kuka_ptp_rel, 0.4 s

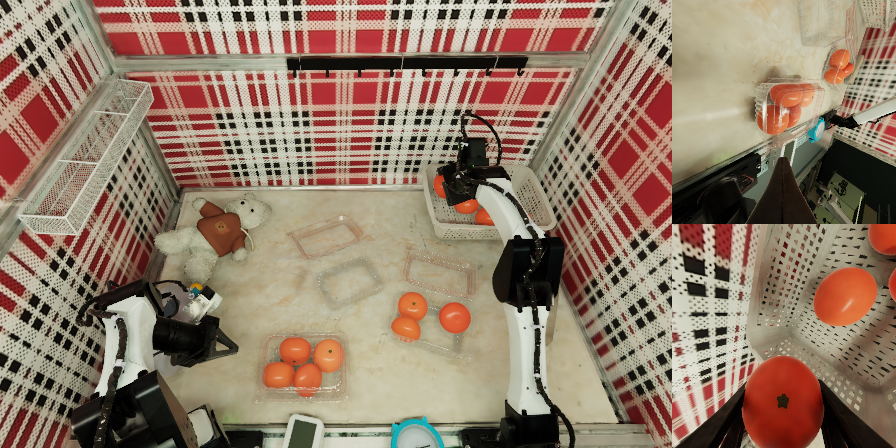R joints 3 140 132 -40 0 75, 635 -270 146, 67 4 -74, -70 -30 -65, 64. L joints 28 72 51 -88 40 29, 158 267 154, 7 -69 -72, 8 -71 69, 0. Camera -120 55 890, 64 0 -77, -1 -100 0

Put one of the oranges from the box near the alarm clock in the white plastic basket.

R: PTP_REL {A1 -0.99, A2 6.01, A3 1.86, A4 4.16, A5 -0.20, A6 -0.06}
R: GRIP(41.3)
